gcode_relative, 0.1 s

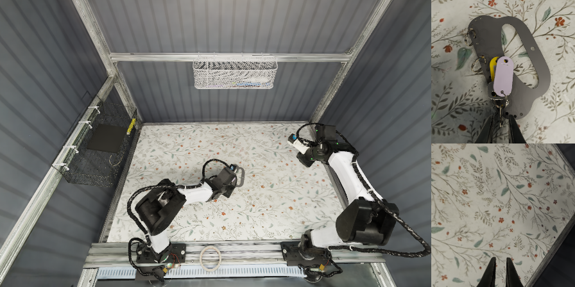R 368 -325 181, 49 10 -86, 64 -71 28, 12. L 297 13 24, 48 -33 -81, -57 -82 0, 18. Camera -104 78 900, 61 -1 -79, -2 -100 0

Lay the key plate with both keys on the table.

T1 G91 G1 X0.0 Y0.0 Z0.0 A0.0 B0.0 C0.0 S12.7
T2 G91 G1 X-0.9 Y0.2 Z3.9 A0.0 B0.0 C0.0 S19.5
